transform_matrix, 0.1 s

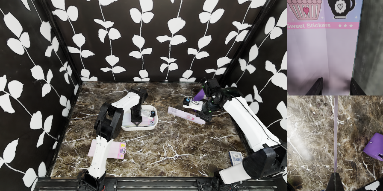R 296 -216 212, 20 15 -97, 91 -41 13, 0. L 366 113 26, -10 0 -100, -100 -2 10, 42. Camera -119 87 878, 64 -2 -77, -1 -100 2
right matrix: 0.376 0.905 0.199 0.296 0.902 -0.406 0.145 -0.216 0.212 0.125 -0.969 0.212; gripper: 0.000
left matrix: 0.024 -0.995 -0.096 0.366 -1.000 -0.024 0.001 0.113 -0.003 0.096 -0.995 0.026; gripper: 0.042

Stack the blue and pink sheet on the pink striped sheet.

right matrix: 0.376 0.905 0.199 0.296 0.902 -0.407 0.145 -0.216 0.212 0.125 -0.969 0.212
left matrix: 0.032 -0.993 -0.115 0.359 -0.999 -0.034 0.010 0.115 -0.014 0.114 -0.993 0.024; gripper: 0.025
